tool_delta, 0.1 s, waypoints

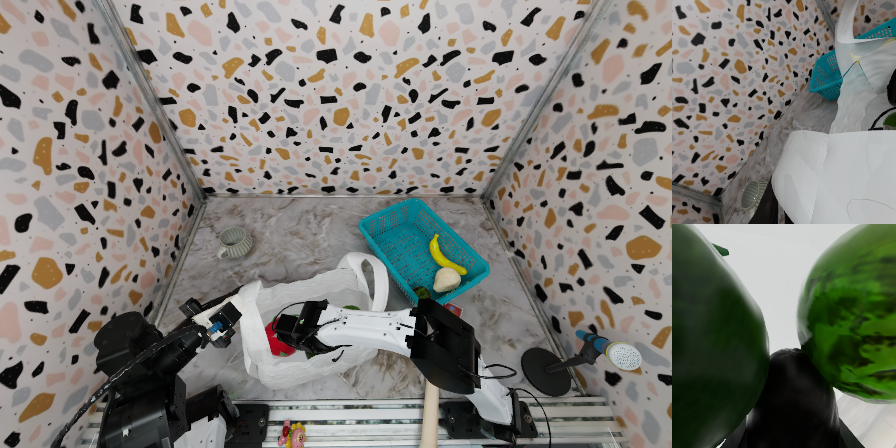R 38 762 210, 34 93 14, 88 -37 31, 46. L -178 491 237, 53 17 83, 61 60 -51, 6. Camera 794, 1 77 64, 100 -1 0

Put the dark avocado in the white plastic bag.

R500500497501499501515 L500500500499500498494
